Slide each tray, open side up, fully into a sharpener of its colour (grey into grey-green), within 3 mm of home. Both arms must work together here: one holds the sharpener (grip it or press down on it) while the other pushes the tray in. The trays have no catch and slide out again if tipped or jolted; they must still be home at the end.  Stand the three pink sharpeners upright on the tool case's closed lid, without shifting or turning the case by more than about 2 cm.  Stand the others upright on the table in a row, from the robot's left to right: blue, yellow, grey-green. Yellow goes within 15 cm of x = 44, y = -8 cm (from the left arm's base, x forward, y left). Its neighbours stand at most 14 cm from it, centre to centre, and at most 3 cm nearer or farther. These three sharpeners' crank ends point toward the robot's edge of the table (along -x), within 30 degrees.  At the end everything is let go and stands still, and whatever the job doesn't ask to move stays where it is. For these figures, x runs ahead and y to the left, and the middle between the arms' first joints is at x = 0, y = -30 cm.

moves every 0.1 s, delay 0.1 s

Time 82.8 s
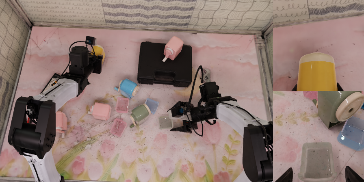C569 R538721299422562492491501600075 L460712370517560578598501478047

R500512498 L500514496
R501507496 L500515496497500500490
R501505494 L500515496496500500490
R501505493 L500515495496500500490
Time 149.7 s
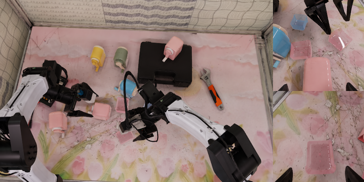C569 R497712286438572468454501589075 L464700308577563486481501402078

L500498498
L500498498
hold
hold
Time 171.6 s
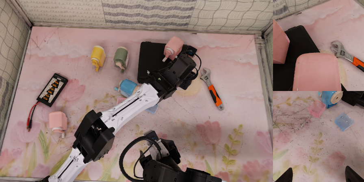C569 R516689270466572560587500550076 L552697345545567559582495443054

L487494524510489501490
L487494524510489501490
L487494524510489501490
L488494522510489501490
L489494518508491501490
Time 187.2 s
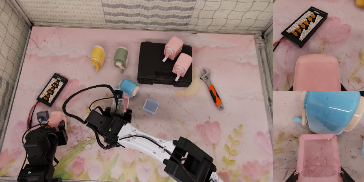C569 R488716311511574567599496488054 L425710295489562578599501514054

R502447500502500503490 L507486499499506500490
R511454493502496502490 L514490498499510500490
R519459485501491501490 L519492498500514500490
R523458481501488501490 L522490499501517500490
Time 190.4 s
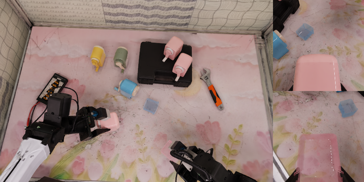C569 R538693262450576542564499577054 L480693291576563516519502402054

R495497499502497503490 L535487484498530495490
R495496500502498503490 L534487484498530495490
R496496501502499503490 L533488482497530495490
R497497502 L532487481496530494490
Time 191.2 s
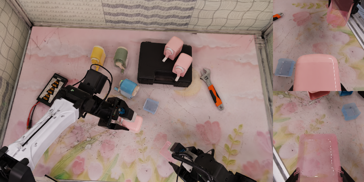C569 R537692262446573542562500579054 L501688290574563476464506407054

L513491478492517496490
L516489481492516496490
L513490482492513496490
L509491482491511497490
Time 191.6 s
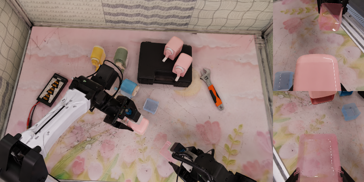C569 R537692262446573542562500579054 L504687289570563467453507412054

L508492482490510497490
L509492483490510497490
L509492483490509497490
L508492482490508497490
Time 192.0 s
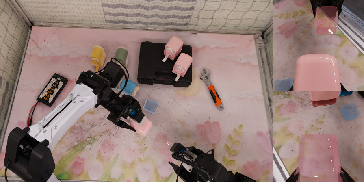C569 R537692262446573542562500579054 L507686289567563461445507417054

L507491483490507497490
L505492484490505497490
L503493485490503498490
L502494485489502498490
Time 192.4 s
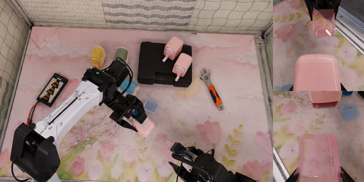C569 R537692262446573542562500579054 L509686288564563457440507421054

L502494485490501498490
L503494486490501498490
L503494486490501498490
L502494488491501498490
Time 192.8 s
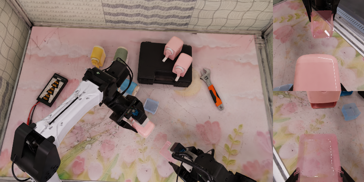C569 R537692262446573542562500579054 L509685286564562454439505421054

L501496492493501498490
L501496496496500498490
L500497498
hold
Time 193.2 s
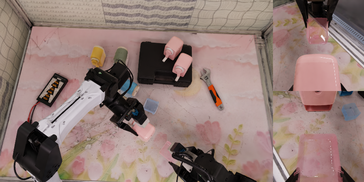C569 R537692262446573542562500579054 L509684284565558450439501421054

hold
R494501504
R490501508
R489501508
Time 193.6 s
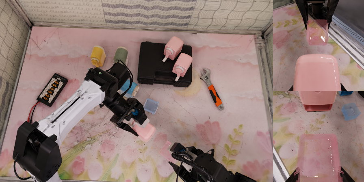C569 R536693262447574541562500579054 L509684284565557450439500421054

R487497510
R486493511502500503490
R486491511502500503490
R486490512502500503490
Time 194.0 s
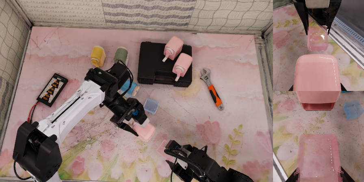C569 R534696264449576540562500579054 L509684284565557450439500421054

R486487511503500504490
R485485511503500505490
R485485511503500505490
R487485510503500504490
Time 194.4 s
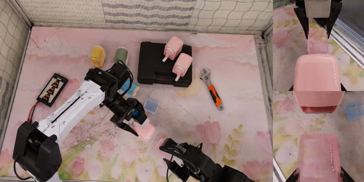C569 R532697265450577540562500579054 L509684284565557450439500421054

R489485509503500504490
R491486507503500504490
R493486507503500504490
R494486507503500504490
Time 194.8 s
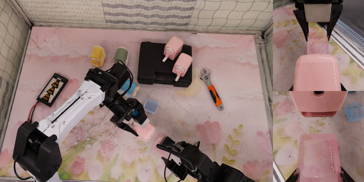C569 R531697266450577540562500579054 L509684284565557450439500421054

R494487507503500504490
R494489505502500503490
R496493503
R498497501
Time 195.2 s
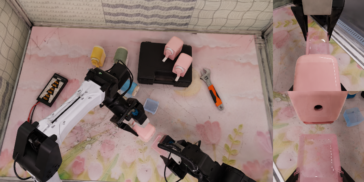C569 R530694267448575541562500579054 L509684284565557450439501421054

hold
hold
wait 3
R497501503
R493502507501500499490
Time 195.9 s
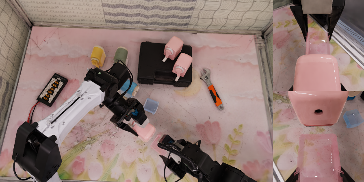C569 R529693268447574541562500579054 L509684284565557450439501421054

R490500508
R488497509
R491493507
R493487506
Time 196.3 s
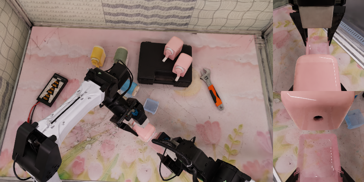C569 R527695269449576540562500579054 L509684284565558450439501421054

R496489504
R499495502
R499497501
R499497501
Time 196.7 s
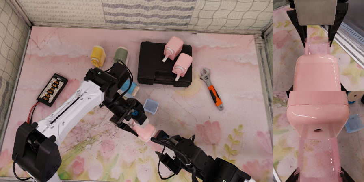C569 R526692270448575541562500579054 L509684284565558450439501421054

R500497502
R500497502
R500497501
R499498501
R497497503
R495497505
R492497506
R491497507
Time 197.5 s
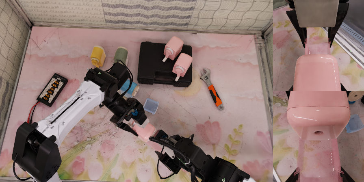C569 R525692271449576540561499579054 L509684284565558450439501421054

R490498507
R490499507
R492499506
R492499506
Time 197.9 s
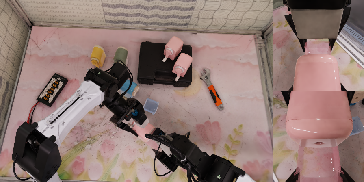C569 R523692273449576540561499579054 L509684284565558450439501421054

R492500506
R492500505
R494500504
R497500502
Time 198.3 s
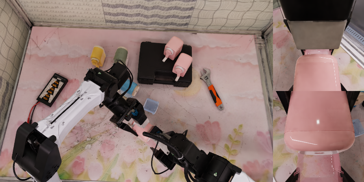C569 R521693274448575541561499579054 L509684284565558450439501421054

R498500502
R498500501
R498500501
R498500501
R498500501
hold
R499500501500500501514
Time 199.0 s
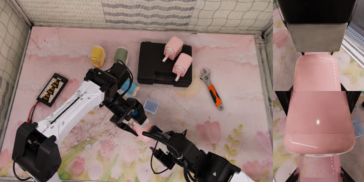C569 R521693274448575541561499579054 L509684284565558450439501421054

R499500501500500501514
R499500501500500501513
R503504498
R505507496498500497500
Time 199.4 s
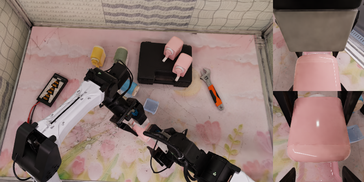C569 R519691275446572543561499579067 L509684284565558450439501421054

R506508496498500497500
R508507495499500498500
R510507493500500500500
R515506490503500504500
R517503488506500509500
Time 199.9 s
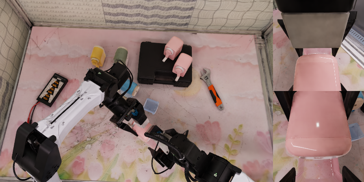C569 R522693274446572543561499579067 L509684284565558450439501421054

R514500491507500509500
R507496495506500508500
R500495499504500506461
R499498500503500503461
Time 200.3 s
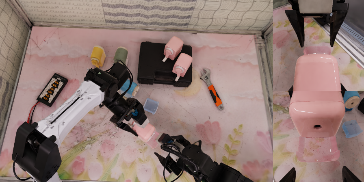C569 R526693271441566547562499579058 L509684284565558450439501421054

R499500500501500502479
hold
hold
hold
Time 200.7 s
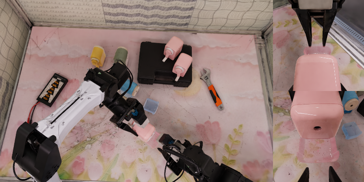C569 R526693271440564548562499579029 L509684284565558450439501421054

R496500503
R493499505
R490500508
R488498509
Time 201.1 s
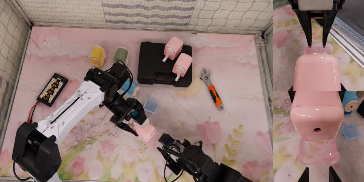C569 R525693271440564548562499579029 L509684284565558450439501421054

R486495510
R485490511
R486486510503500503500
R486486509503500504500
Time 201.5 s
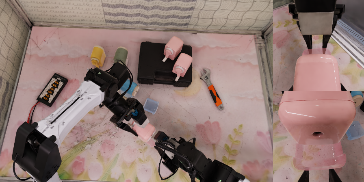C569 R522696273441566547562499579029 L509684284565558451439501421054

R488488509502500503500
R488489509
R488489509
R488489509
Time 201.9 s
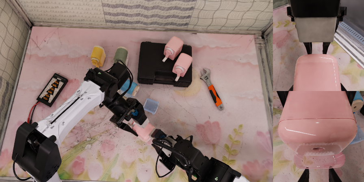C569 R520695275441565547562499579029 L509684284565558450439501421054

R489490508
R490490507
R492490506
R493490505
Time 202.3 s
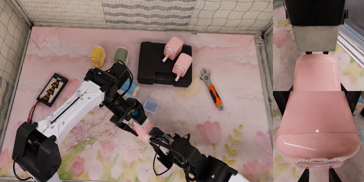C569 R519695276441565547562499579029 L509684284565558450439501421054

R494490505
R494491504
R494491504
R496492504
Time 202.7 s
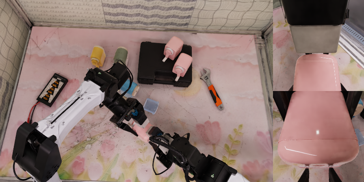C569 R518694277440565547562499579029 L509684284565558451439501421054

R497495502
R498495502
R498495502
R498496502
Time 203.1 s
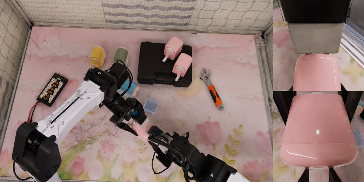C569 R518694277440565547562499579029 L509684284565558451439501421054

R498496502
R498497501
R498497501
R498497501
R498497501
R498497501
R498497501
R498497501
R498497501
R498497501
R499497501
R499497501
R499497501
R499497501
R499497501
R504497497
R510496493
R520496486 L501496504499498500490
R531501479 L501493508499496500490
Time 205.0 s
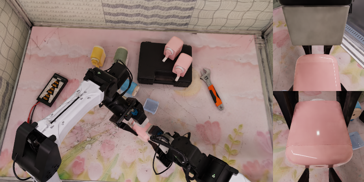C569 R518690277438561549562500579029 L509684284565558451439501421054

R534515476497500495540 L502485517499491499490
R534534475493500489540 L503477527499486498490
R528547480490499484529 L504469536500481496490
R524550484489500483508 L503464543500478496490
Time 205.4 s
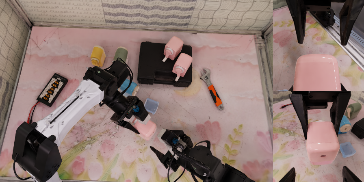C569 R522680274432550554562500579071 L511681288569556454446498416054

R520548486489500484500 L501468537501481496490
R519546486490500485500 L502462537503481495490
R519544487490500486500 L502459538503480495490
R518544487490500486500 L501457537504481495490
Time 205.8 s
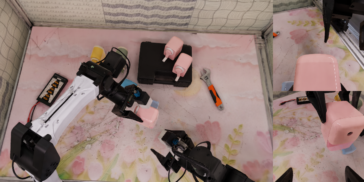C569 R523682273433552553562500579075 L512677296575555463459495409054

R517538488491500487500 L500452541506479494490
R513526490493500490500 L500450543506477493490
R509516494495500494500 L499454539507479494490
R506510496497500496500 L499456545508477494490
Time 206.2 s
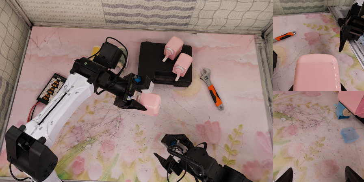C569 R526690270438562549562500579075 L514669306582552477478492403054

R504506498 L499458551509474495490
R501502498 L497464544510478497490
L496467549511475498490
L496469554512472498490
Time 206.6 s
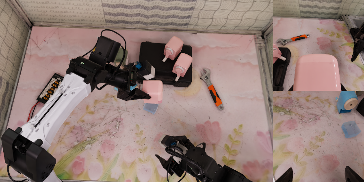C569 R527692270440564547561499579075 L516666314586550490494490401054

L496469562513468498490
L495470566513466498490
L495472567512465498490
L495474568511465498490
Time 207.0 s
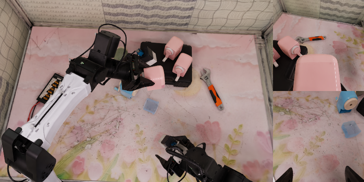C569 R527692270440564548561499579075 L517664327585552512519492402054

L495476570511464499490
L498477572511464499490
L498476572511464500490
L496474572511464500490
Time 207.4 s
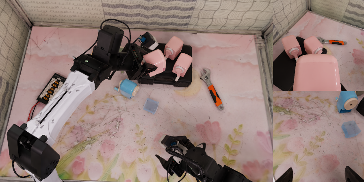C569 R527692270440564548561499579075 L518665341577555533544493410054

L493471572511463500490
L491471571511463500490
L489478568509462500490
L487487565507463501490
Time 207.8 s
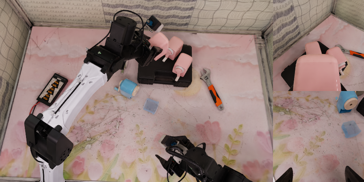C569 R527692270440564548561499579075 L522664357564555553566496425054

L485503551505469502490
L483516539503475503490
L482524529503480503490
L485509525506484501490
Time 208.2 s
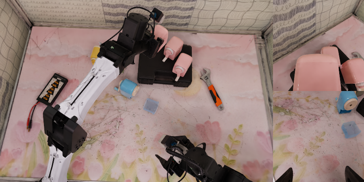C569 R527692270439564548561500579075 L521673366550561561579497438054

L487512522506487501490
L490512522508489500490
L492512522509491500490
L492513522509491500490
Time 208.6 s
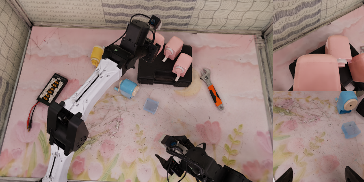C569 R527692270439563548561500579075 L520683365546566559581496441054

L493507523510491499490
L493502523511492499490
L494494524511492498490
L494491524512492498490
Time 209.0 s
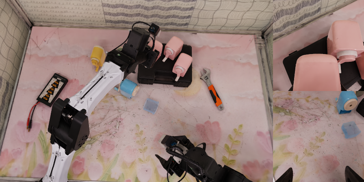C569 R527692270439563548561500579075 L520694365545569557581496441054

L493490524512492498490
L492491523512492499490
L492491523511491499490
L492488523512491499490
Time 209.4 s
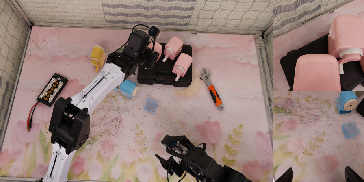C569 R527692270439563548561500579075 L520696365545569557581496441054

L492489523512492499490
L492492522511492499490
L491494520510492499490
L491494519509492500490
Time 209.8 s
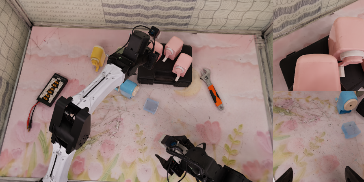C569 R527692270439563548561500579075 L521697366546566559581496442054

L490494518508492500490
L489494517507492501490
L489494517508492501490
L489494517507492501490
L489494517507492501490
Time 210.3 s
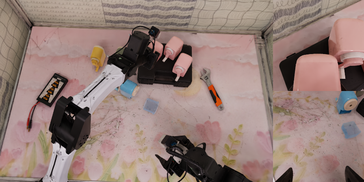C569 R527692270439563548561500579075 L521697367546565560581497442054

L490494516507492501490
L491494514506493501490
L494494510505495500490
L497493507503497500490
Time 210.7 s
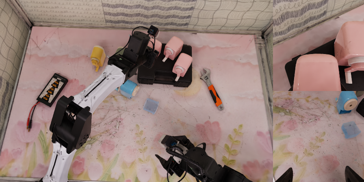C569 R527692270439563548561500579075 L519697369542563565584500446054

L499493504
L500494503
L501493502
L501493502
